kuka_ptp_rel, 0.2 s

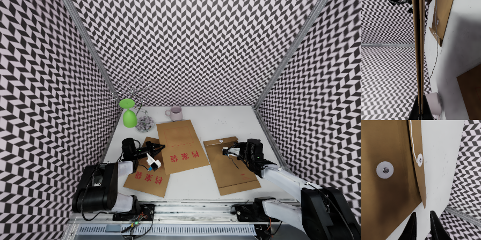R joints 5 72 24 11 -2 -90, 339 -270 70, 78 9 -62, 62 6 78, 18. L joints 6 87 22 43 73 109, 297 173 131, 37 -92 -11, -8 9 -99, 2. Camera -42 66 798, 63 1 -78, 0 -100 -1

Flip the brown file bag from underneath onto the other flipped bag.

R: PTP_REL {A1 -1.16, A2 8.98, A3 -1.13, A4 10.51, A5 -0.78, A6 -0.56}
R: GRIP(17.2)
L: GRIP(0.0)
